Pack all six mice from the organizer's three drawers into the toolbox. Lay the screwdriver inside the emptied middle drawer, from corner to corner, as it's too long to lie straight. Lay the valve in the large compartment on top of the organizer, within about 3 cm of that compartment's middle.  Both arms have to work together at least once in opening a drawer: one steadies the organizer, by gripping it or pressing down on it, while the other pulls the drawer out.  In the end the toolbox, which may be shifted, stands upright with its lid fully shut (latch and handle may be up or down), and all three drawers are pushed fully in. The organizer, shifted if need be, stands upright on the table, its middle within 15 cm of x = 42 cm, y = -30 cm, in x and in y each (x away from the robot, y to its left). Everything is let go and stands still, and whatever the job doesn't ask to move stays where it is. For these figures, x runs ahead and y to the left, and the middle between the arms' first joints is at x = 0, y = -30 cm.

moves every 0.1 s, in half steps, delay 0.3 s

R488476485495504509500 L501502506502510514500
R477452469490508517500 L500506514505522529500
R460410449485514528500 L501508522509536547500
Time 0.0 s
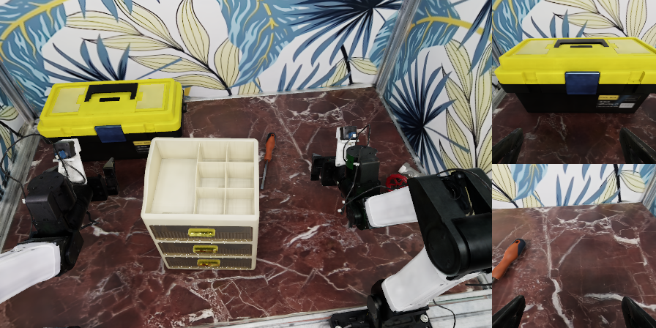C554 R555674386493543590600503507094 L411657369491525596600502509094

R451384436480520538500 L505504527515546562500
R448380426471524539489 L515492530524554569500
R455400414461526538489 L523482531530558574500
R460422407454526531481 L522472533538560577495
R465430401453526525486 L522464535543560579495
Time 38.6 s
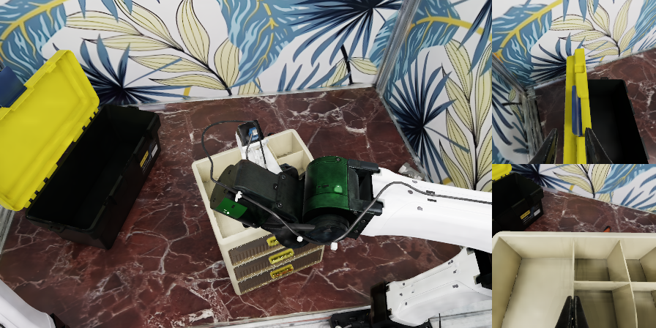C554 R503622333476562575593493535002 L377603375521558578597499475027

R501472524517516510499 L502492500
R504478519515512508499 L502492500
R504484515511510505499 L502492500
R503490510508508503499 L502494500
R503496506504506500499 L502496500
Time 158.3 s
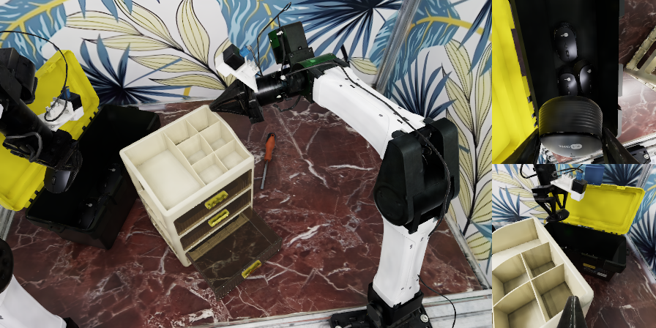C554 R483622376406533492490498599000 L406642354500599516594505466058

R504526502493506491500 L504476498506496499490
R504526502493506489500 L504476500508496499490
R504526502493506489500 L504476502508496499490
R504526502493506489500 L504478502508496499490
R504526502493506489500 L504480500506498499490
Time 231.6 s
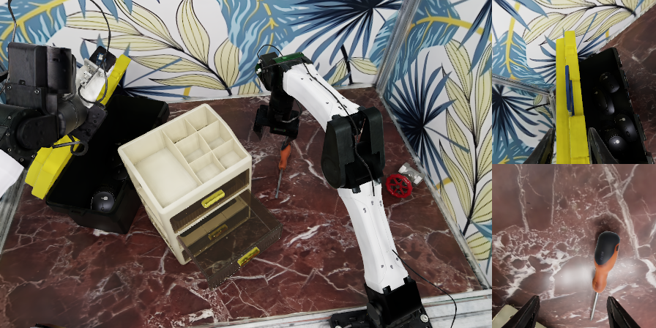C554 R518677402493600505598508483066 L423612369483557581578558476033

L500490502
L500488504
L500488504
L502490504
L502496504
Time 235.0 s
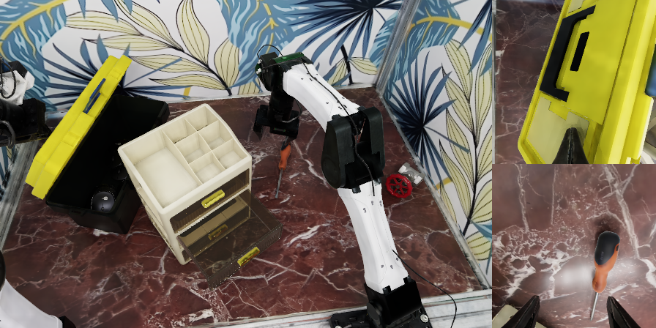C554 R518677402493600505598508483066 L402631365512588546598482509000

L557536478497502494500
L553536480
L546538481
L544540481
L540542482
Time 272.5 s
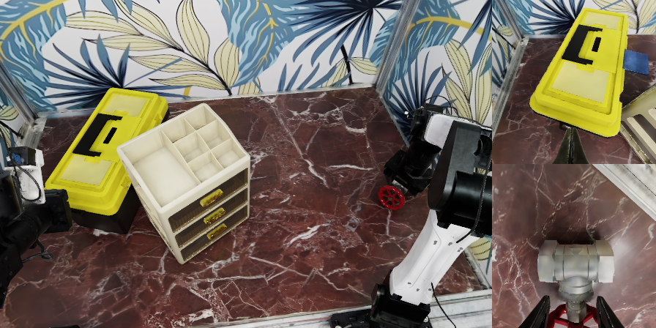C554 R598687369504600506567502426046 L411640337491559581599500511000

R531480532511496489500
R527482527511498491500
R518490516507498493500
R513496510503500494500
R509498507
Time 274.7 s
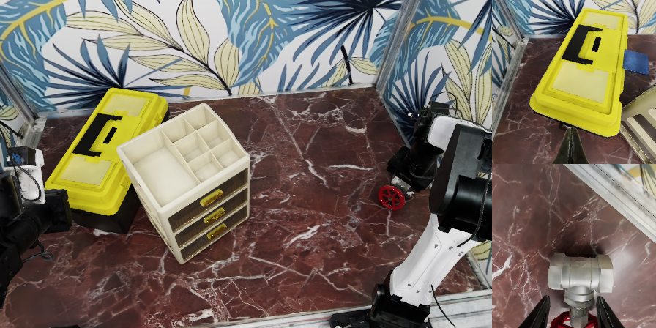C554 R601685372508599515569505428046 L411640337491559581599500511000

R479542473489496511500
R477538469489496511500
R477538469489496511500
R477538469489498511500
R477538469487498511500
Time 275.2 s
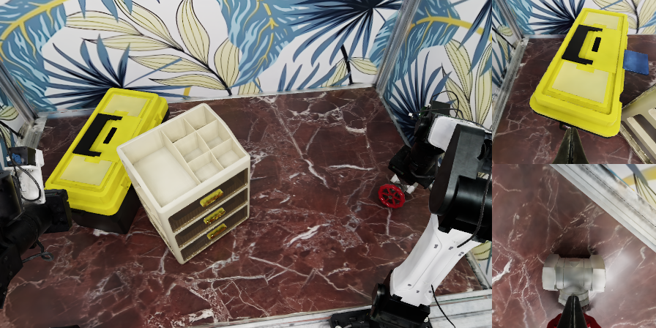C554 R602685372510598516569505428000 L411640337491559581599500511000

R477538469487498511500
R477538469487498511500
R477538469487498511500
R477538469487498511500
R477538469489498511500
R477538469487498511500
R477538469487498511500
R477538469487498511500
R477538469489498511500
R477538469489498511500
R477538469487498511500
R477538469487498511500
R500500500500500500500
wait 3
R494494497498500504524
R493486495495500506524
R485490488489500509540
R478496481483500512525
R476504479483500512513
R478506479487500511500
R484502484491500509500
R485500490495500507500
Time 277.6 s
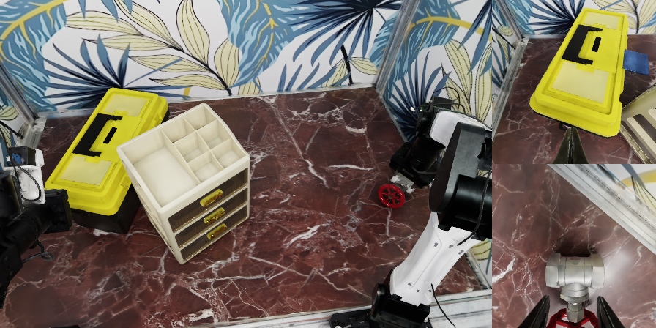C554 R602683373509599512569503428047 L411640337491559581599500511000

R487500492497500506500
R487500494
R491500495
R493500495
R494498497
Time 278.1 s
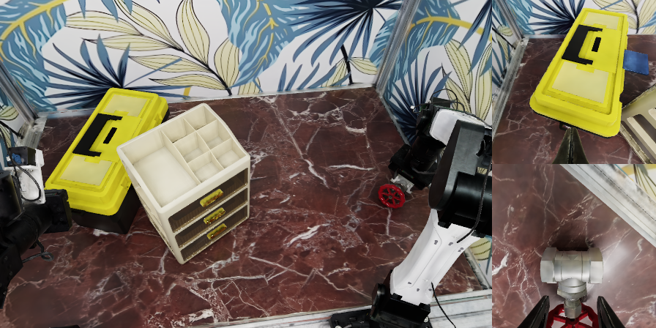C554 R601684371507599509569502428047 L411640337491559581599500511000

R496498500
hold
hold
hold
hold
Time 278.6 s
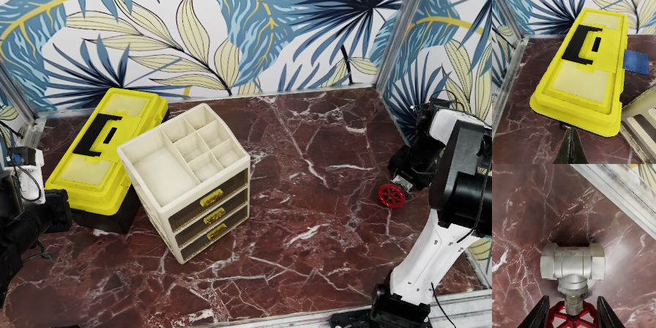C554 R600684371505600508569502427047 L411640337491559581599500511000

R500508500
R498516500502498498500
R496526498
R496534496
R498536500
R500536504
R500530504
R502524502
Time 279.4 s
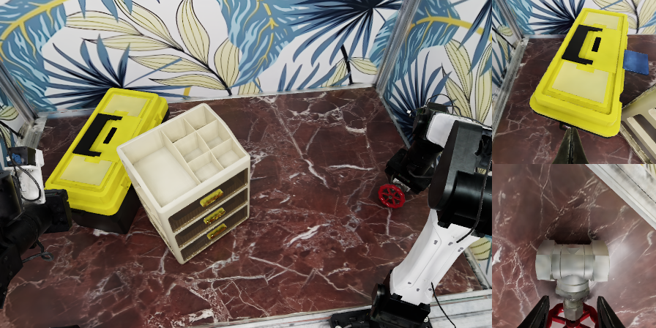C554 R599687369505600508569502428047 L411640337491559581599500511000

R502518500
R502516500
R500516498
R500516496
R500514496
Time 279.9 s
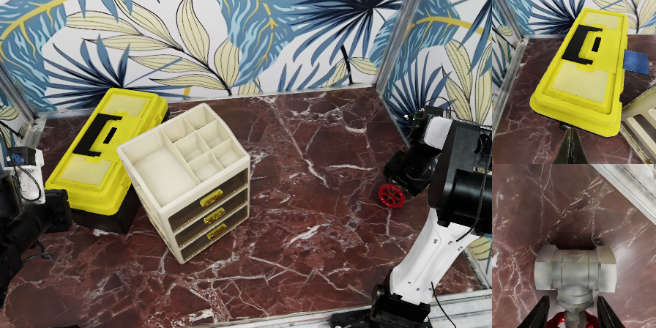C554 R599689370505599509570503428047 L411640337491559581599500511000

R500508498
hold
hold
hold
hold
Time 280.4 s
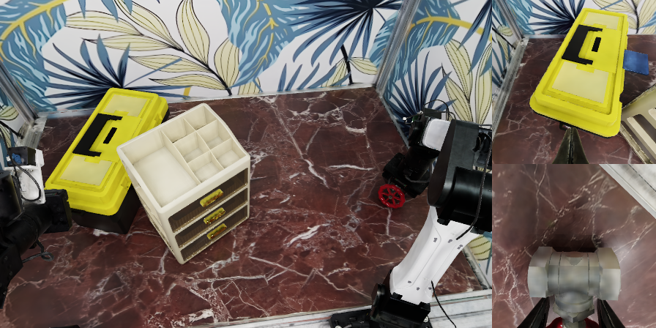C554 R599691370505600508569503428047 L411640337491559581599500511000

hold
R500500498498500500460
R500500498498500500460
R500502498498500500470
R500502496498500500470
R500502498498500500470
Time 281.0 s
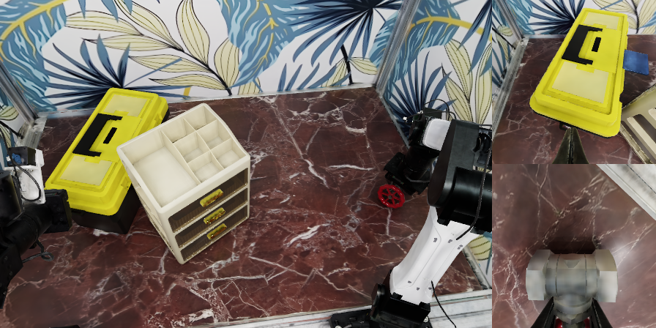C554 R599690370505599509569503428031 L411640337491559581599500511000

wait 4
R500482496
R499464492
R489440491502494496490
R480416496509490493490
R450380494519478488490
R428350496530468485490
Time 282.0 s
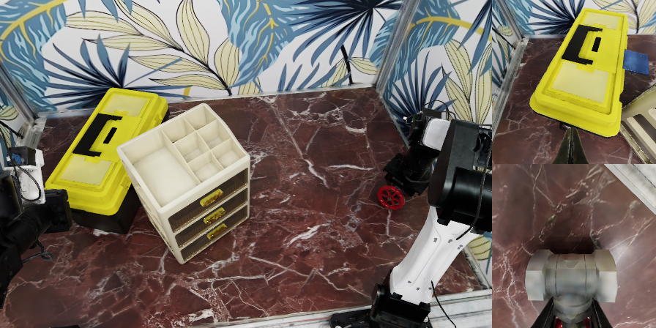C554 R598690369504600506569502428031 L411640337491559581599500511000

R404344491534458486490
R394356480531454489490
R387374471527452493490
R385384469525450495490
R382384472527450495490
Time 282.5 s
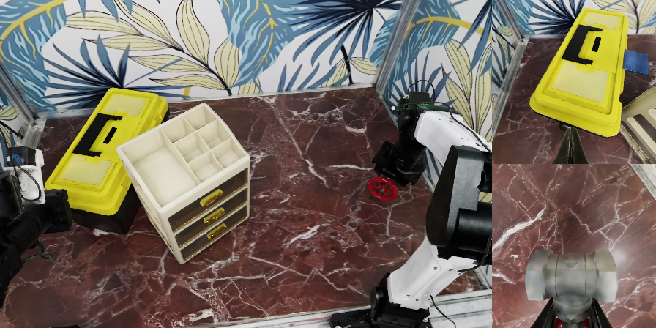C554 R584672366507598516581504442031 L411640337491559581599500511000

R382378478530448497490
R381370488534448502490
R380364490538448506490
R379366488537450508490
R375368486537450510490
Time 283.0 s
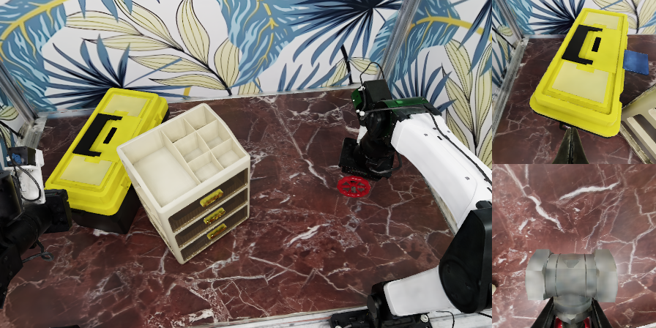C554 R558655359500597525597506476031 L411640337491559581599500511000

R373368485537452514490
R373370487534454518490
R370378491532458518490
R368382491530458520490
R364384491530460522490
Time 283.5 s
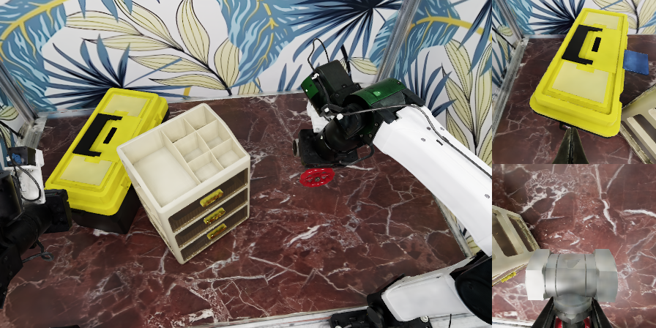C554 R530637354484593535598511515031 L411640337491559581599500511000

R364380491531462526490
R360380490531466528490
R358380488531468530490
R354384487531470532490
R354388487530472534490
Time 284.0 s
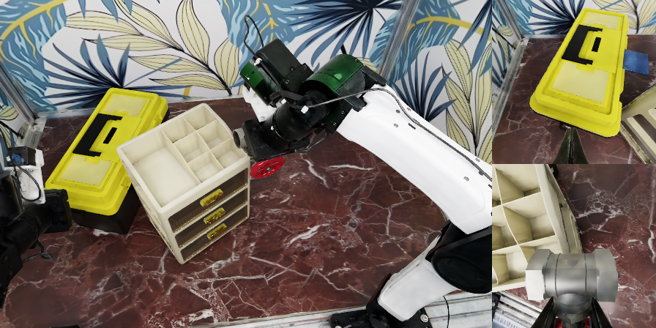C554 R499621349466587535587515547031 L411640337491559581599500511000

R362400490530476536490
R370410493530478540490
R400428499528486539490
R419434507527490541490
R446426516526496539490
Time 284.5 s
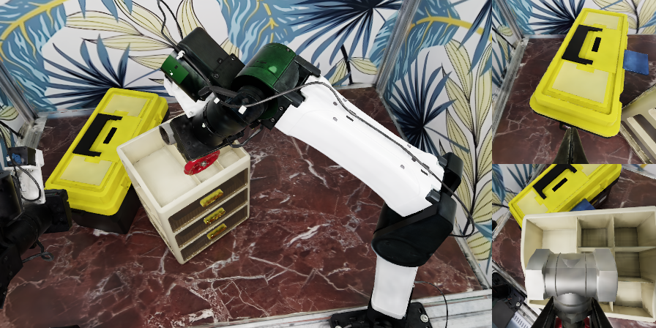C554 R473614344453582534575517564031 L411640337491559581599500511000

R466420518524500537490
R478404518522500537490
R482404516522500535490
R486406513520500535490
R487406511518500532490
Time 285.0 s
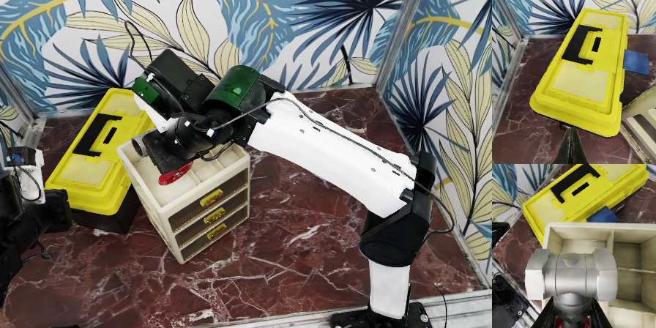C554 R463618342448579534571517568031 L411640337491559581599500511000

R489410509516500532490
R491420507515500528490
R491436507511500523490
R489460507508500515490
R487484505503500506490
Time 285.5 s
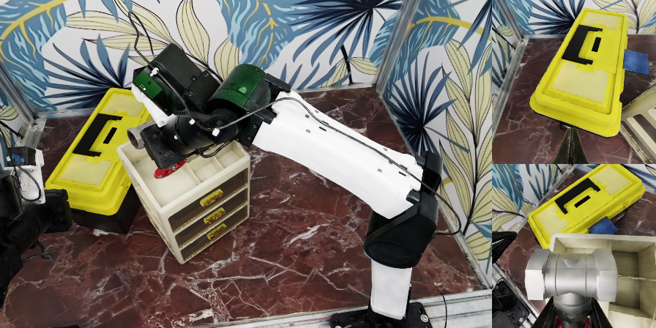C554 R462613343443574537570519569031 L411640337491559581599500511000

R489500505
R492506503
R492516503
R494520501
R494518501
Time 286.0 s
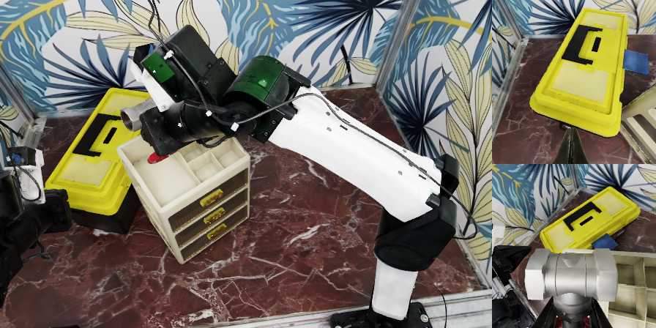C554 R462604344436565541568522570031 L411640337491559581599500511000

R494516501
R498510500
R500504500
hold
hold
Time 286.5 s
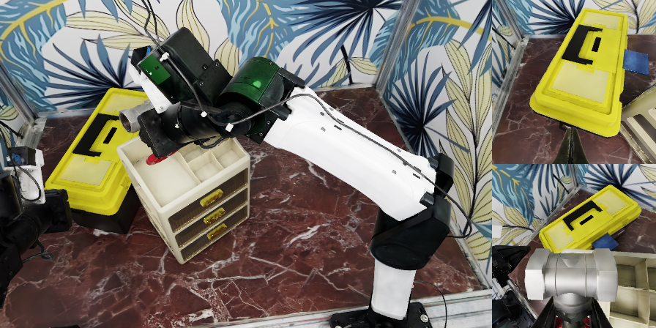C554 R461606344437567540568521570031 L411640337491559581599500511000

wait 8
R502520498493502493490
R502540496488504485490
R502560496482504478490
R502578496479506471490
R504584496477506469490
R507580495479506471490
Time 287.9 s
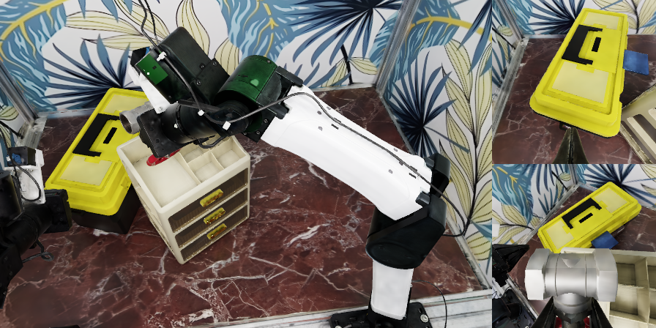C554 R461607344439569540569521570031 L411640337491559581599500511000

R509572495481504476490
R513566493482504478490
R511558495486504480490
R508556497486504482490
R508552497488504485490
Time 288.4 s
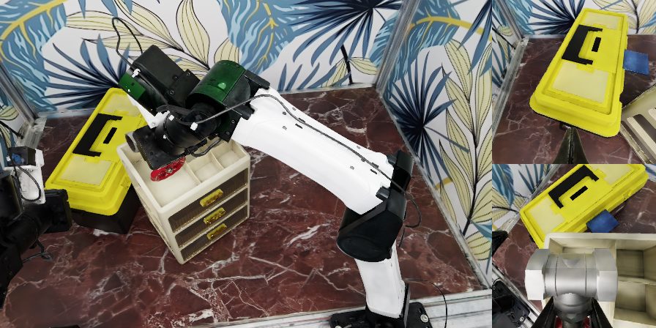C554 R460619344451581534573517566031 L411640337491559581599500511000

R508550497489502487490
R508546497491502489490
R510550497491502489490
R508542497491502491490
R506528499494502495490
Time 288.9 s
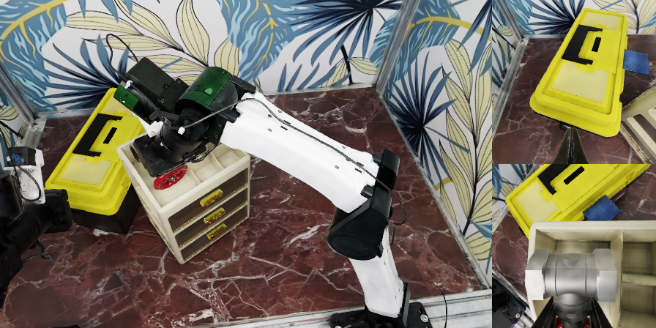C554 R460626344457585531575515564031 L411640337491559581599500511000

R508526499493502495490
R510526497493502493490
R513526495493502493516
R511528495493502493516
R511526495493502493514
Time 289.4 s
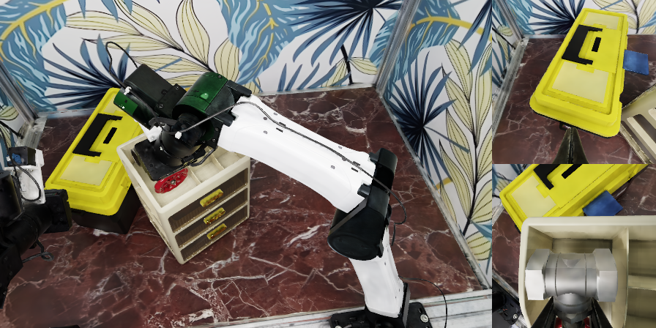C554 R460628344458586530575514564031 L411640337491559581599500511000

R517526492493500489500
R519522490493500489500
R519522490493500489500
R517522490493500487500
R515522492493500487500
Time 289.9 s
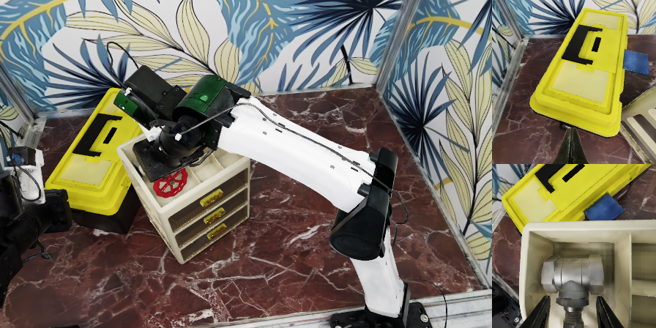C554 R459628345456585531576516564045 L411640337491559581599500511000

R513520491495498489500
R513520493495498489500
R511518495497498490500
R511518495497498492500
R509518495497498492500
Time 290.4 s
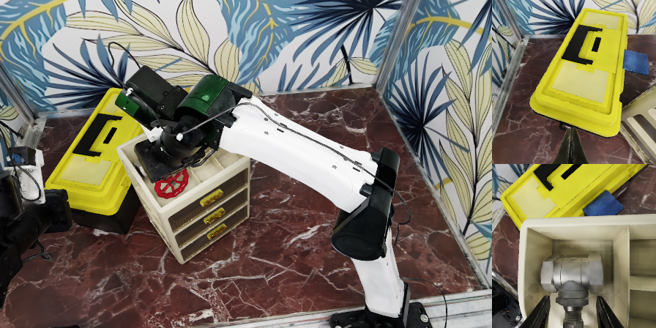C554 R459628344457585530576516563045 L411640337491559581599500511000

R506518497497498492500
R506518497497498492500
R506516497497498492500
R504516498499498494500
R502516500499498494500
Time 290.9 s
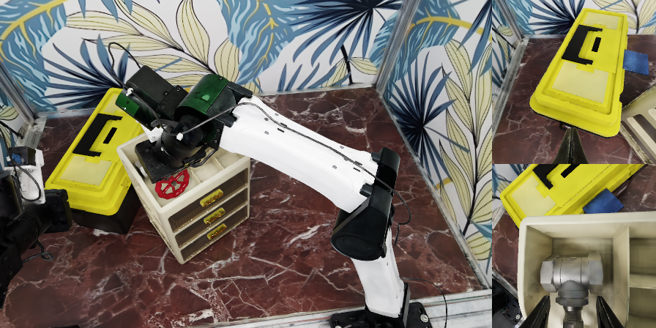C554 R460629344457586529576516563045 L411640337491559581599500511000

R500516500
R500516500
R500516500
R500516502
R500516500
R500516500
R500516500
R500516500
R502502500500500496500
R504486498
R504472498502498500500
R500458502504500504500
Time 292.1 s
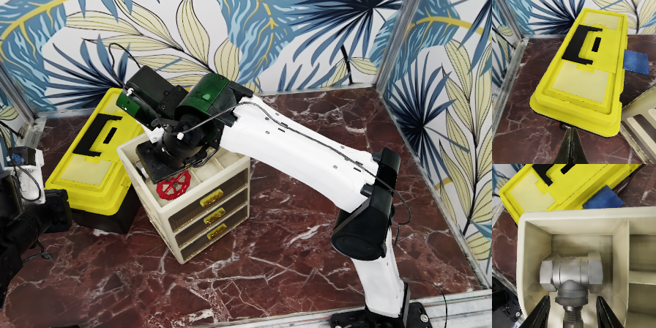C554 R460629343458586528576516563045 L411640337491559581599500511000

R496434504510500517500
R491414505517500528500
R485402508520500537500
R487390509522500541500
R487392509522502541500
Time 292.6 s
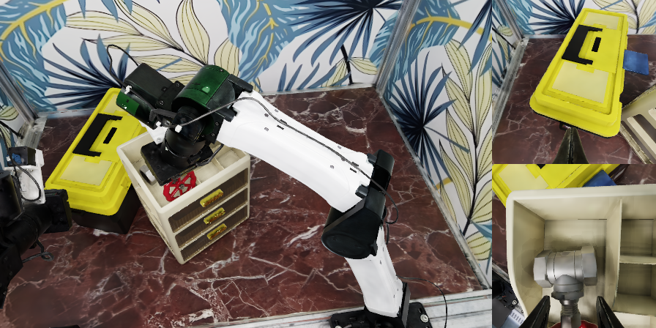C554 R464628341465590525576512563046 L411640337491559581599500511000

R481400512520502538500
R474412515520502537500
R468418516518502536500
R468420516518502536500
R468418516518502536500
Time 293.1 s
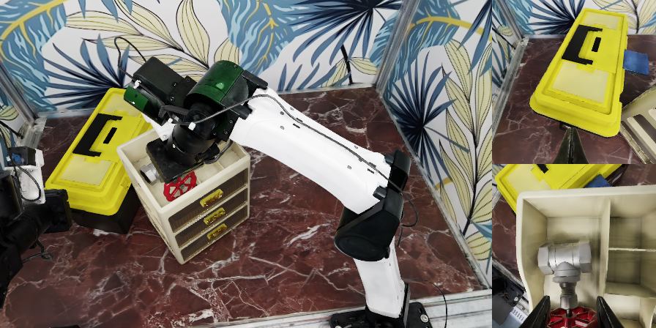C554 R467625340462589526576513564046 L411640337491559581599500511000

R468422516518502534500
R468436516517502530500
R466454516513502524500
R468470516510502519500
R474480513507502513500
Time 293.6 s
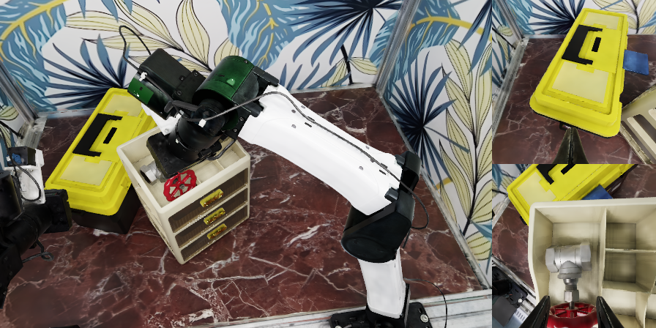C554 R467619340457586529575516564046 L411640337491559581599500511000

R481486510505502511500
R487492507501502506500
R494500503
R498504502
R498508500
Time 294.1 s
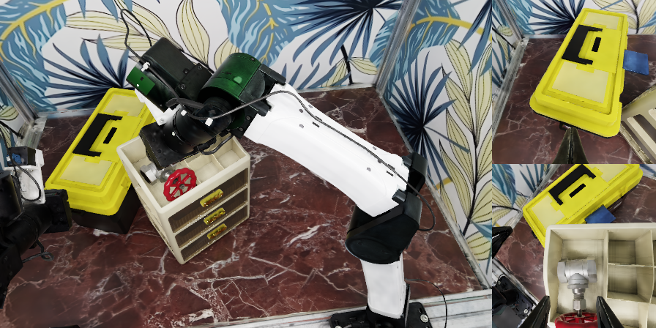C554 R463614342450580534574519565046 L411640337491559581599500511000

R500508500
R500508500
R500508500
R500508500
R500508500
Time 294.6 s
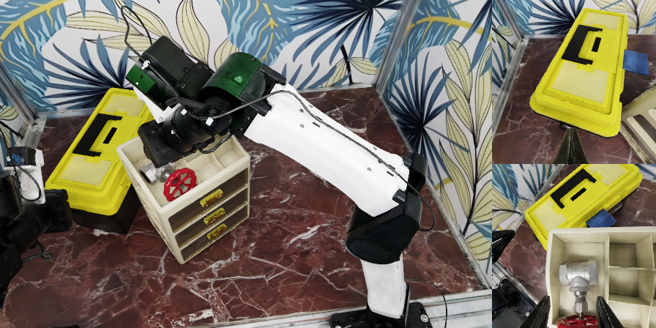C554 R463614342449579534574520565046 L411640337491559581599500511000

R500508500
R500508500
R500506500
R500508500
R500506500
R500506500
R500506500
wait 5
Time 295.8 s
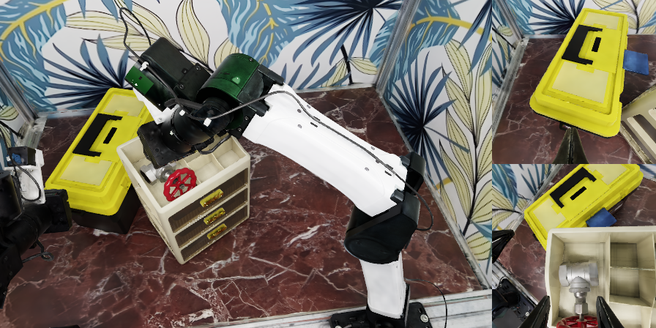C554 R463614343449579534574520564046 L411640337491559581599500511000

done
